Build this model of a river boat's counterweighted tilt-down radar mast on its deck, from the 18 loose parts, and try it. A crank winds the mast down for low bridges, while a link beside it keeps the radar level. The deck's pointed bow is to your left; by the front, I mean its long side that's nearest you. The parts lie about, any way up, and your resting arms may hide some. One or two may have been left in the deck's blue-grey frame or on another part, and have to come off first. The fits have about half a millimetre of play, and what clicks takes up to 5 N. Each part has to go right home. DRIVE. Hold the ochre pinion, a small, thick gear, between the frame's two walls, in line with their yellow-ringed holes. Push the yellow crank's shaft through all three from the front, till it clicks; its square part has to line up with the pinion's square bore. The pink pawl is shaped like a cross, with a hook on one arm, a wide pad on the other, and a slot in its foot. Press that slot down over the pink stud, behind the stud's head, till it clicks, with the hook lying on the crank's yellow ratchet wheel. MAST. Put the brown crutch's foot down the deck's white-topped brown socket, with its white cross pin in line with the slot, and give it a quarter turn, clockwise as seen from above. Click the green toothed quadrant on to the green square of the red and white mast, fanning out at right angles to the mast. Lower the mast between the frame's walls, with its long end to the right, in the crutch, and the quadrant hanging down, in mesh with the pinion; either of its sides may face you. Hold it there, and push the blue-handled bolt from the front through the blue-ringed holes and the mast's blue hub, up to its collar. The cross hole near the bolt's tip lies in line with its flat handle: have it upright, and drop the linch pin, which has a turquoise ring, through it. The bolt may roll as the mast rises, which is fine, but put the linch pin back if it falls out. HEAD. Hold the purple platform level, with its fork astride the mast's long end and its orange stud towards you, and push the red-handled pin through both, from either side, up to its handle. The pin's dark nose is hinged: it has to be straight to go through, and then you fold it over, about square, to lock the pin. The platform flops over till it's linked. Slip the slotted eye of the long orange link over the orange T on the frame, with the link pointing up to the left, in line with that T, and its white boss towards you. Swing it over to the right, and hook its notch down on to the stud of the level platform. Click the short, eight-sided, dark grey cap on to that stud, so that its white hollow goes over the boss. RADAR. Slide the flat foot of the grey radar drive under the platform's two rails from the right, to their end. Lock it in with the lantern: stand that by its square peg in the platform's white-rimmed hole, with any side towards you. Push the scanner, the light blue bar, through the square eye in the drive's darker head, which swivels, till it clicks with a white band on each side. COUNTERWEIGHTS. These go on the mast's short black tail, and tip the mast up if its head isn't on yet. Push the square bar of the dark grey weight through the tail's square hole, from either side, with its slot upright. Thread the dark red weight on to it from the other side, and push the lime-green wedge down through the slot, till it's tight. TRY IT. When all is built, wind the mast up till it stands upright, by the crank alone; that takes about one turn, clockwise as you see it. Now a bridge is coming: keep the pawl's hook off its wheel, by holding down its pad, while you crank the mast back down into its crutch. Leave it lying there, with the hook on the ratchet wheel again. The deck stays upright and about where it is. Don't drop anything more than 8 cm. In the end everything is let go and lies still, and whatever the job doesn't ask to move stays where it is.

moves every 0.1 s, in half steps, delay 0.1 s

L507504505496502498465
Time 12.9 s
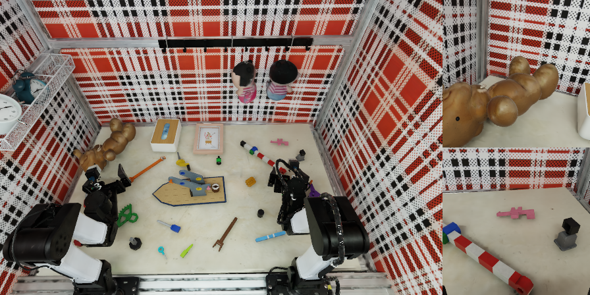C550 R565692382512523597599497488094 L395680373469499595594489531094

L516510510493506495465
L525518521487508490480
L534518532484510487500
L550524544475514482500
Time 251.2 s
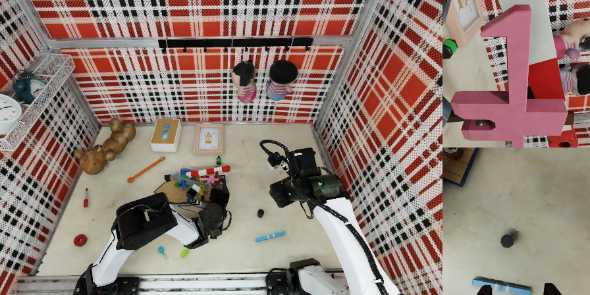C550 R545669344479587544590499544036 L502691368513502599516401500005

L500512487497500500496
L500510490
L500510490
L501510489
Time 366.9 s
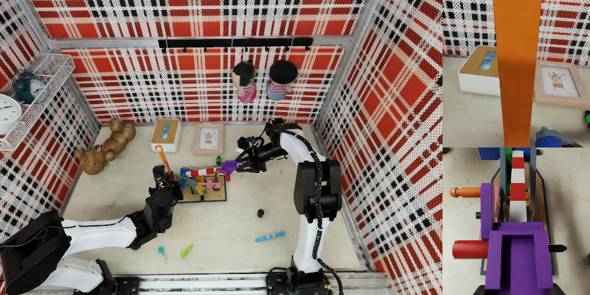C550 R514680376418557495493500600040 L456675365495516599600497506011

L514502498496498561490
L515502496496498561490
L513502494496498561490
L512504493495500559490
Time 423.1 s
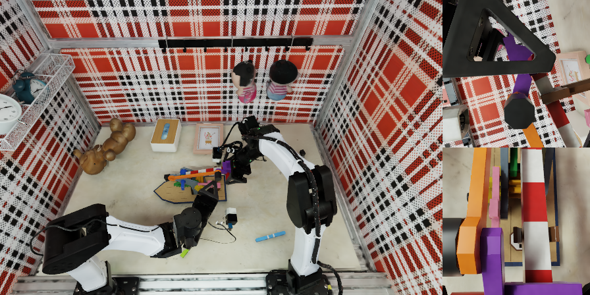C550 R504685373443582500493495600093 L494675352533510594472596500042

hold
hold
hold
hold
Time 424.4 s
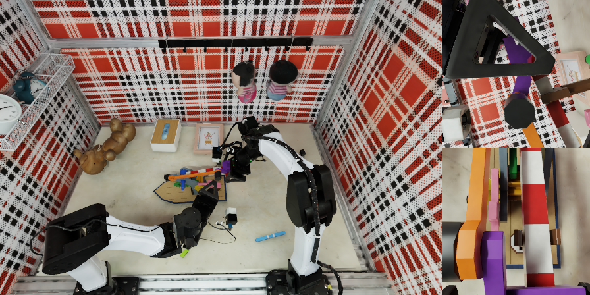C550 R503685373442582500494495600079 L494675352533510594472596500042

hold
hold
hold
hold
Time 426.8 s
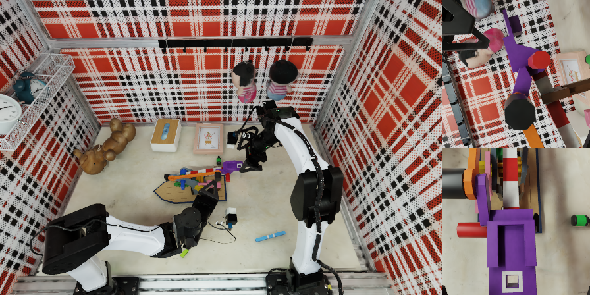C550 R516671377444583502495494600093 L494675352533510594472596500042

R495504507498496504500
R495504507499496506500
R495504507
R498500504
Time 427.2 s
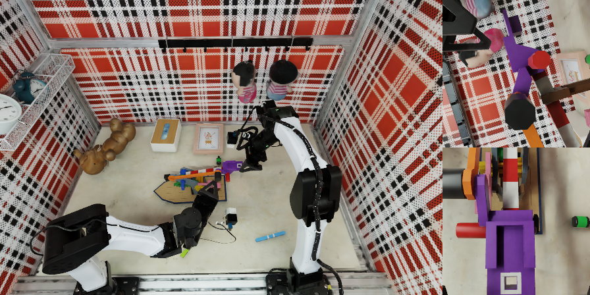C550 R516672377443582501494495600093 L494675352533510594472596500042

R497498503
hold
hold
hold
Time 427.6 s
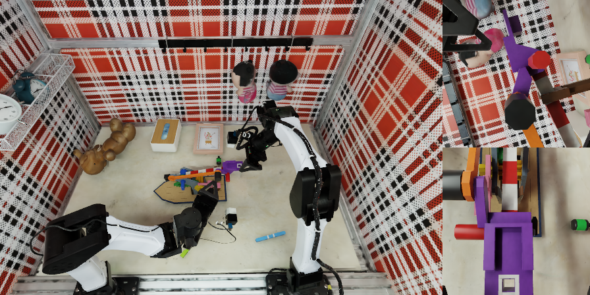C550 R516672378442581500494495600093 L494675352533510594472596500042

hold
R516500500499508496460
R530502499499514496460
R562508503495530491468
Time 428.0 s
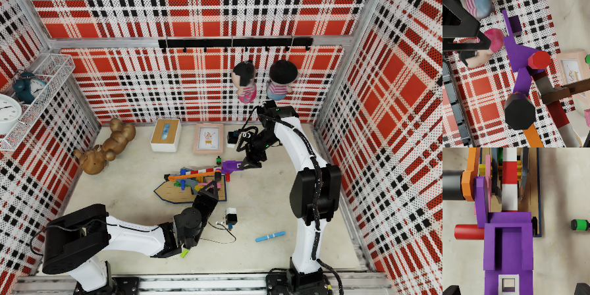C550 R517672378442581501495495600055 L494675352533510594472596500042

R590514506493546488489
R621516517492564484494
R641518529493576480500
R653530547492586478500
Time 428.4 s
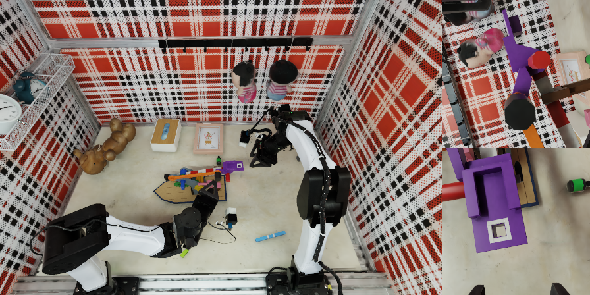C550 R533676380447584509521502598044 L494675352533510594472596500042

R659542560492590478500
R658550571491590479500
R659556579492590481500
R655570587492586484500
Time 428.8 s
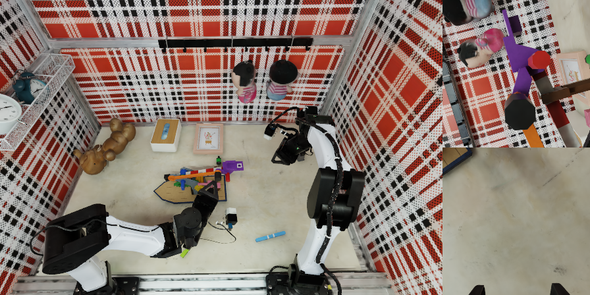C550 R555681388459588524556504583044 L494675352533510594472596500042

R653572594493582485500
R646564594497576484500
R641556591500570484500
R618548576503560487500
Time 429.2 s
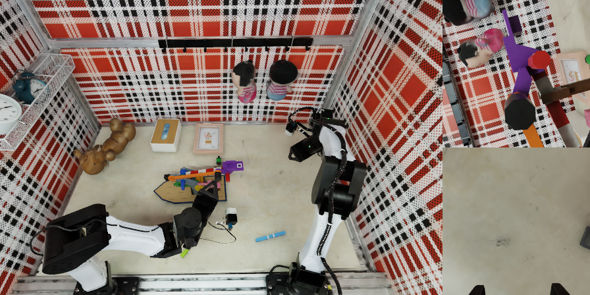C550 R577694400474592530583505555044 L494675352533510594472596500042

R599544563503550487500
R571530545502538490500
R553518536504528489500
R536506525505518491500
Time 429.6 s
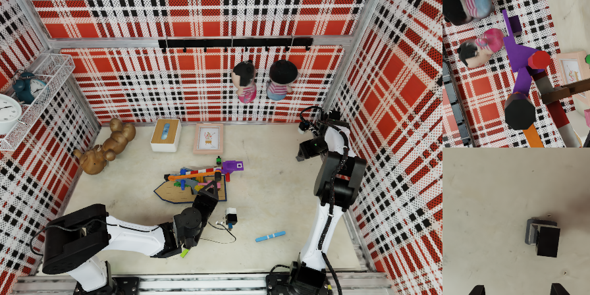C550 R590702408483593534593504536044 L494675352533510594472596500042

R525500518504514492500
R521498513504510492500
R520500512504508492500
R518502509502508493500
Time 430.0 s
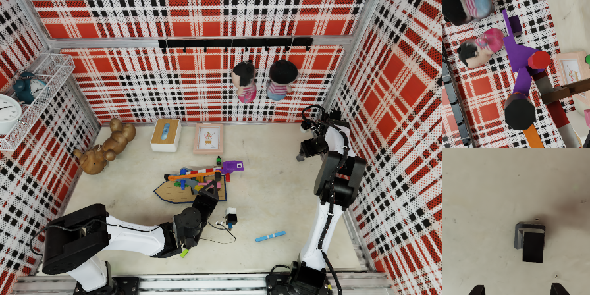C550 R592702409485592535594503533044 L494675352533510594472596500042

R518502509502508493500
R515502506502506493500
R511502504501504494500
R507502502
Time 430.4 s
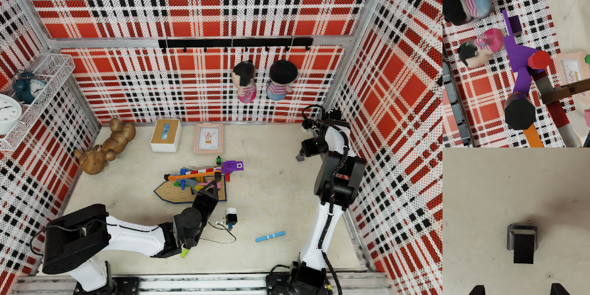C550 R594702410488592536595500530044 L494675352533510594472596500042

hold
hold
hold
hold
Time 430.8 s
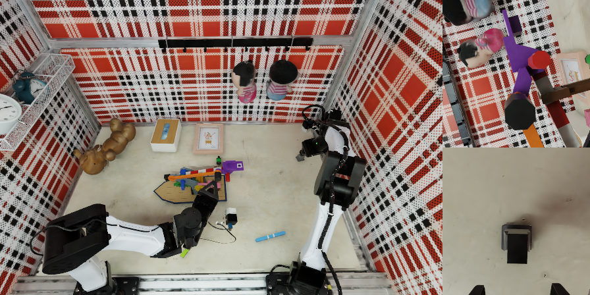C550 R595702410490593536596499530044 L494675352533510594472596500042

hold
R498508510502500499500
R498518520505502496500
R494536524503502497500
R491548520502504499500
R484556516497504500500
R479558509
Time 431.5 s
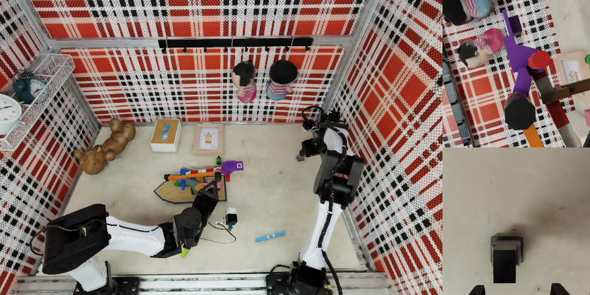C550 R596706413492592538596497527044 L494675352533510594472596500042

R479552509494500502500
R481544505
R485534504
R487520503
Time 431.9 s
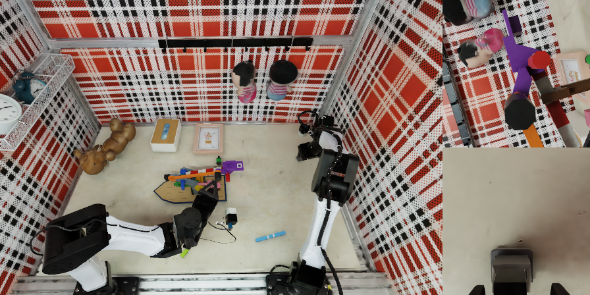C550 R595715415491593535597499526044 L494675352533510594472596500042

R487510503
R486510502
R485510497
R485512494
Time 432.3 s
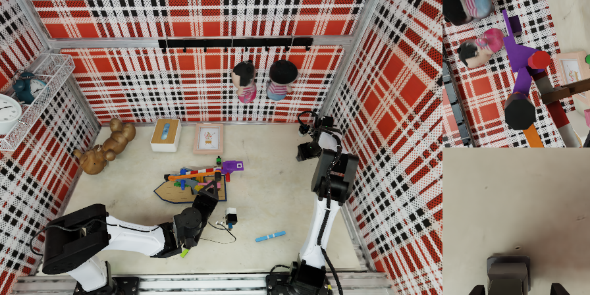C550 R595715416492593537597498526044 L494675352533510594472596500042

R485512494
R485512494
R488510495
R492506496
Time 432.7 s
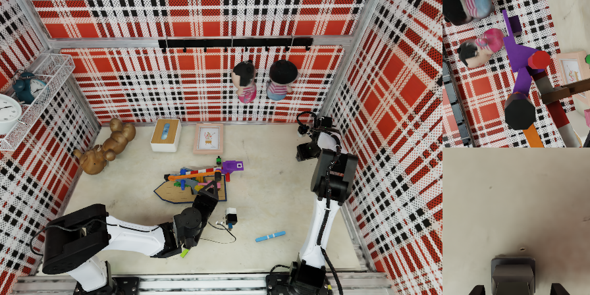C550 R593716415491593536596499527044 L494675352533510594472596500042

R497502497
hold
hold
hold
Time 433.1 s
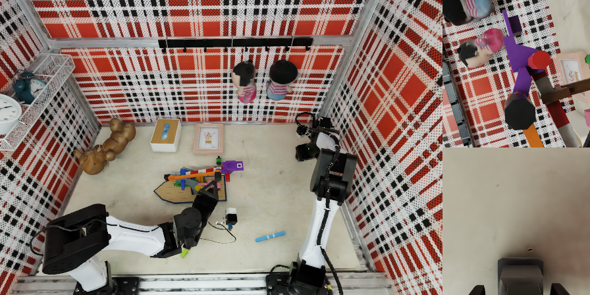C550 R593716415491593535596499527044 L494675352533510594472596500042

R502498499500500500460
R502498499500500500460
R500498500500500500476
R500498500500500500476
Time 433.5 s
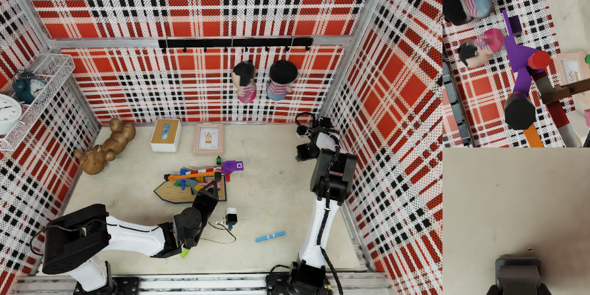C550 R593716415491593535596499527025 L494675352533510594472596500042

R500498500500500500476
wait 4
R502490499 L488496489497498497500
R502480499 L478494477498496494500
R500458500 L451486450492490481500
R498434501 L427480431488484466500
R487404500510500497490 L444468435482474444500
R475386498519502495490 L470464452480464429500
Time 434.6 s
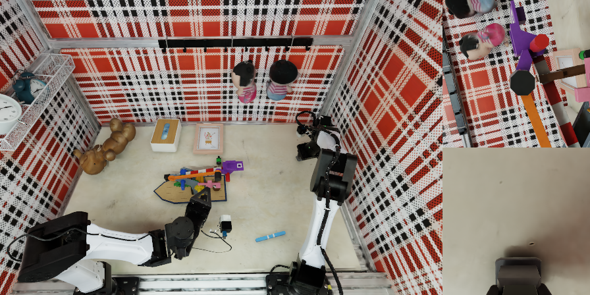C550 R593713415491594534596500527025 L487670341533509594485599496042

R452366486526502494490 L533478499480460429500
R435346484535504492490 L579484536483460433500
R420336478543506493490 L608508561487466446500
R413336471547508494490 L610526570490472456500
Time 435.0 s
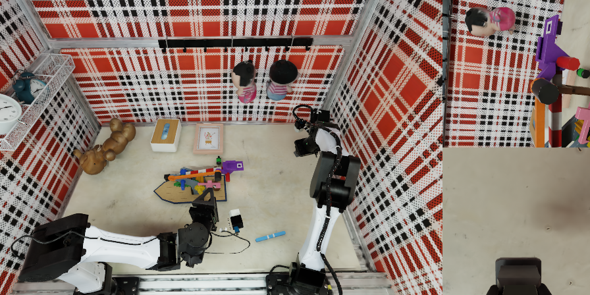C550 R585699410493591541596496526025 L497666340522508597517598488042

R407346457548510499490 L593540574493478467500
R407352450549512503490 L581544573495482473500
R399370438546514509490 L564546564498486478500
R397380432544516513490 L553544557499488483500
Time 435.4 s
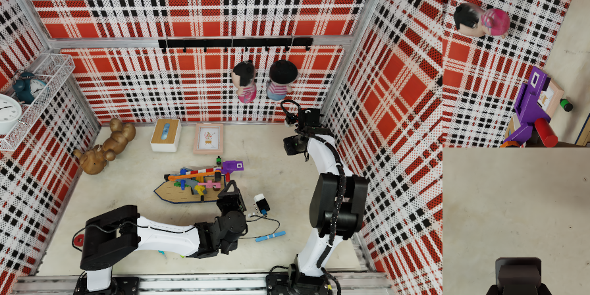C550 R567680400494582556597491524025 L514672351514509599533593487042

R389402426531518518490 L537534545498492486500
R385418424521520522490 L527524535500494487500
R380446431498522520490 L515512524500496490500
R377476428477526516490 L510508518501496492500
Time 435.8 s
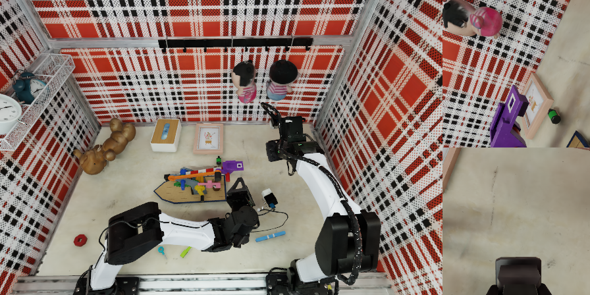C550 R546667387489574566598496521025 L520677356511509599538592487042

R392504442458528506490 L504506515501498494500
R405514457449530495490 L503508513
R439528473457528489490 L503510513
R465536474469524487490 L503510513
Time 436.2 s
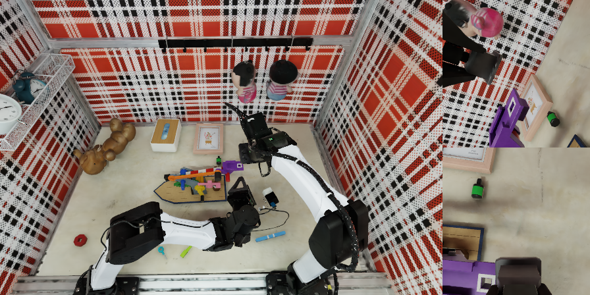C550 R521668379491587549599502514025 L520677357511509599540591488042

R495526475481518490490 L502508512
R503508487495514494490 L501504507
R504490502503508497490
R501484507507506499490
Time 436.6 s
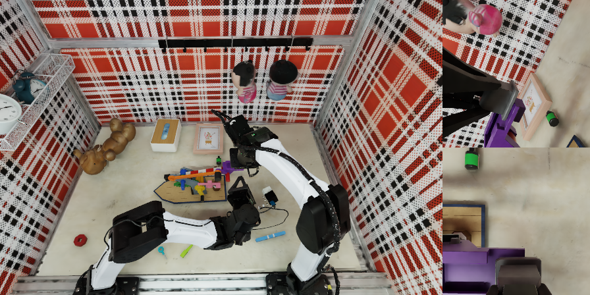C550 R520674375498592540600499508025 L520678358510509599540591488042

R501484507507504499490
R501484507507502499490
R501484507507502499490
R501484507506502498490
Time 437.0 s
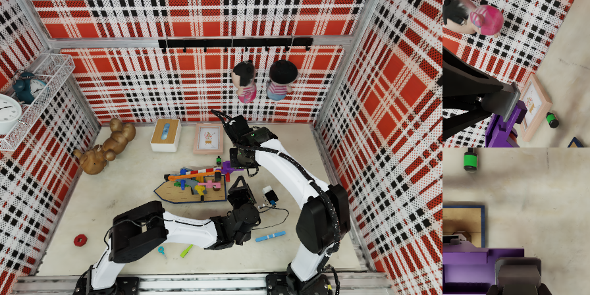C550 R520674375498592540600499507025 L520678358510508599541590488042

R501484507
R499484506
R501490504
hold
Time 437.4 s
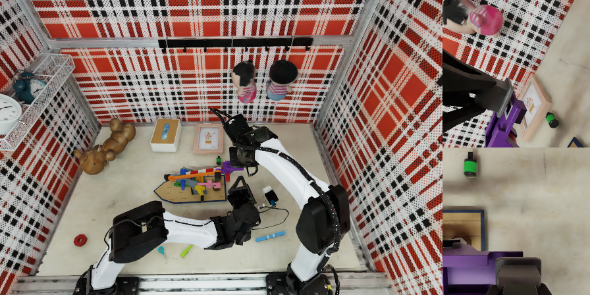C550 R520672376499591542600498506025 L520678358510508599541590488042

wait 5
R497504497
R496506495
R496510493502500499490
R496514493
R499514493
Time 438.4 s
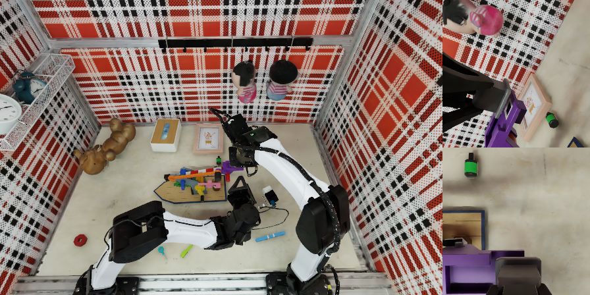C550 R520673375500591542600498506025 L520678358510508599541590488042

R502510496
R502504499
hold
R502504499
R502504499
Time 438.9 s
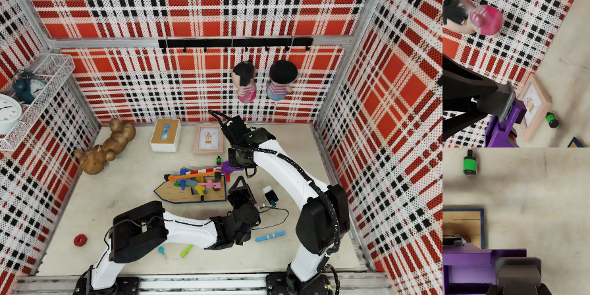C550 R520674375500591542600497506025 L520678358510508599541590488042

hold
hold
R502494499
R502494499
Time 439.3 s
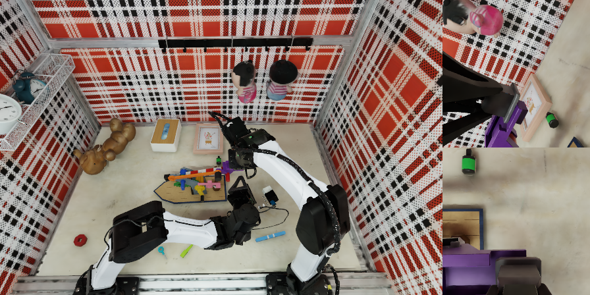C550 R520674375500591542600497506025 L520678358510508599541590488042

hold
hold
hold
hold
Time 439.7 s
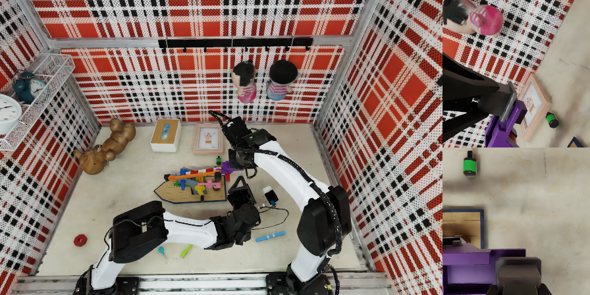C550 R520674375500590543600497506025 L520678358510508599541590488042

R500504500
R500506500499500498490
R500506500
R500506500
R498508501
R498508501
R498506501
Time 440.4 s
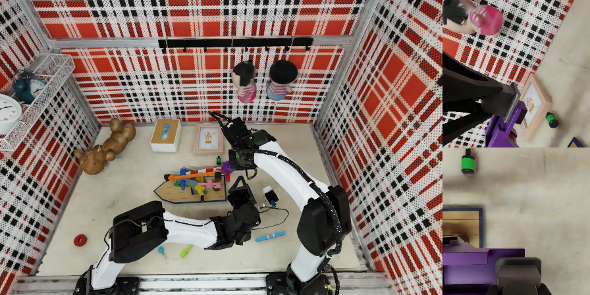C550 R520674375500590543600497506025 L520678358510508599541590488042

R497506500
R497504500
R497504500
R497504500
R497504500
R497504500
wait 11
R497504500
R494504499
R494504499
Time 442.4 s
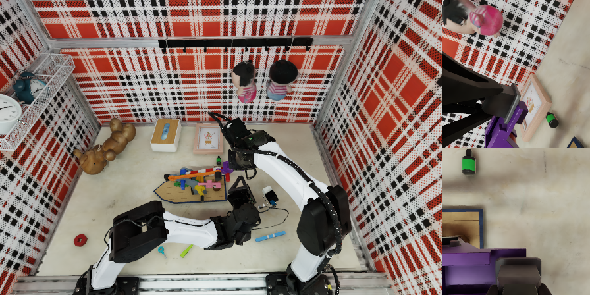C550 R520675375500590543600497506025 L520678358510508599541591488042

R496504501
R496502501
R496502501
R496502501
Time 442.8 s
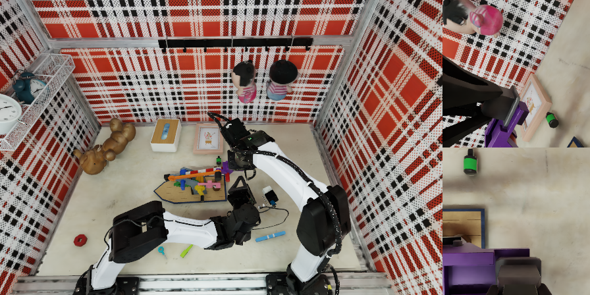C550 R519675375500590543600497506025 L520678358510508599541591488042

R493502501
R493502501
R491502502
R490502500
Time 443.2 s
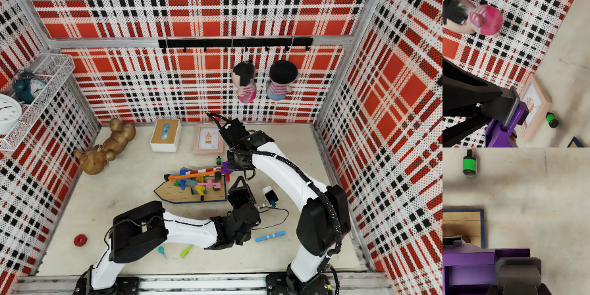C550 R519675375501590544600496505025 L520678358510508599541591488042

R490502500
R489502499
R487502500
R486502499
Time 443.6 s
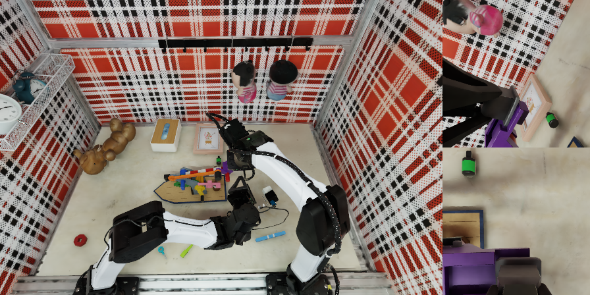C550 R519675375502590544600496505025 L520678358510508599541591488042

R486504499
R487504497
R487504497
R487504497
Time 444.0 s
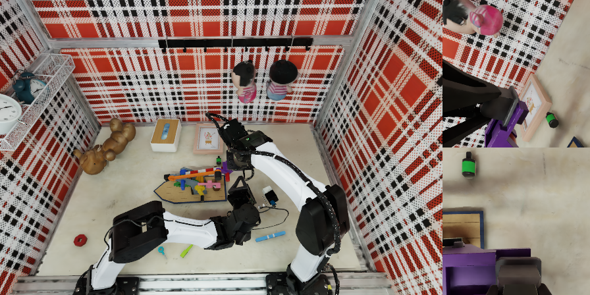C550 R519675375502590544600495505025 L520678358510508599541591488042

R487504497
R500500500500500500490
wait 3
R501500502498500504490
R504500502496500508490
R503500503496500511490
R501500502496500511490
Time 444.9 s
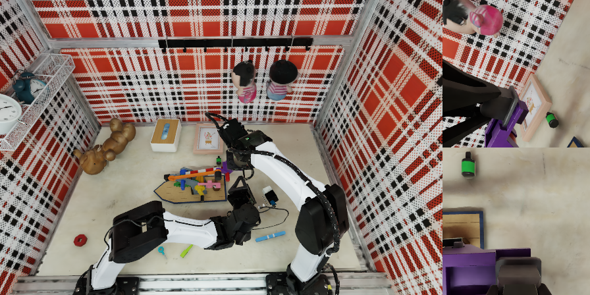C550 R519675375502590544600496504025 L520678358510508599541591488042

R494500499496498511490
R500500500500500500490
R500500500
R500498500
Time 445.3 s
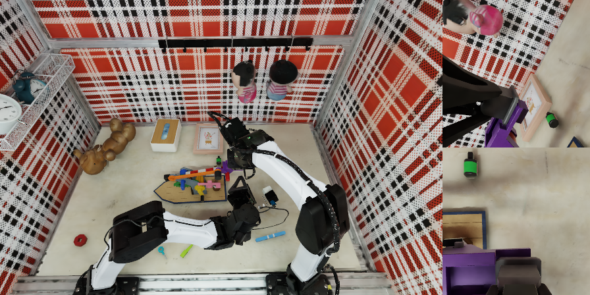C550 R519675375501590543600497504025 L520678358510508599541591488042

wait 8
R497498500
R496498501
R494498499
R496498501
R496498501
R496498501
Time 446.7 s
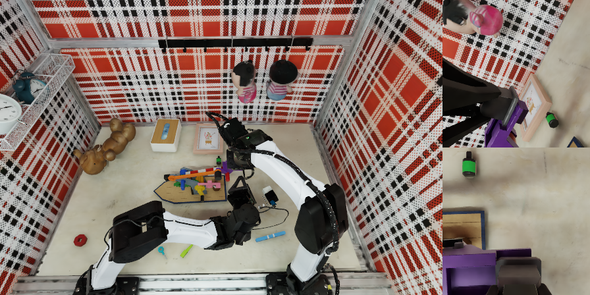C550 R519675375502590543600496504025 L520678358510508599541591488042

R494498499
R493498501
R493498501
R493498501
R493498501
R493498501
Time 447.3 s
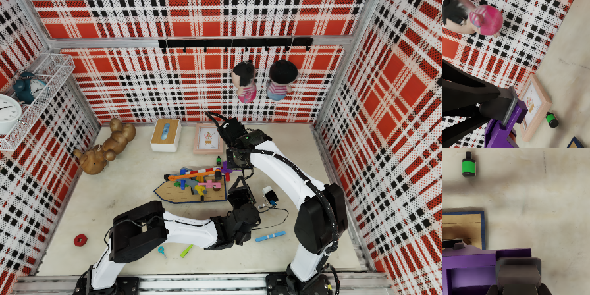C550 R518675375502590543600496503025 L520678358510508599541591488042

R493498501
R494498499
R494500499
R494500499
R500500500500500500490
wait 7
R504500502498500501490
R507500502496498501490
R508500504494496502490
R511502504491496505490
R511502501493496504490
R517502502
R524500504498500494490
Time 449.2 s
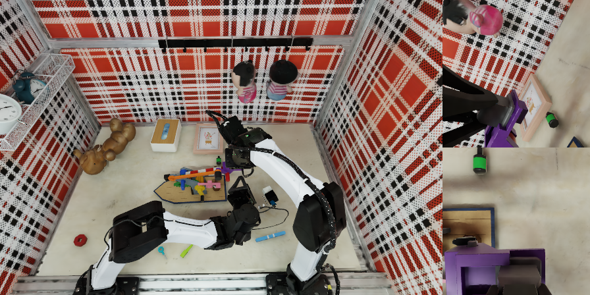C550 R516675375497592540600501506025 L520678358510508599541591488042

R528500505499502493490
R531500506498504491490
R528500503498502491490
R525500502499504493490
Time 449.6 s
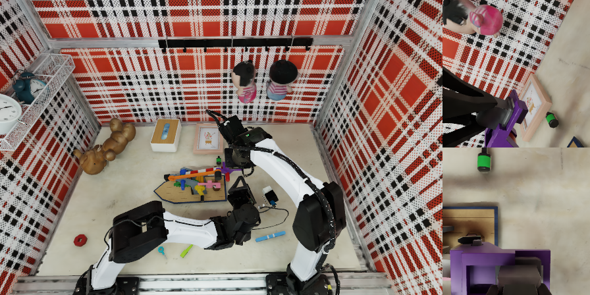C550 R516675376495592539600502507025 L520678358510508599541591488042

R520500499499502493490
R516500497501502494490
R513500497501502494490
R513500497501504494490
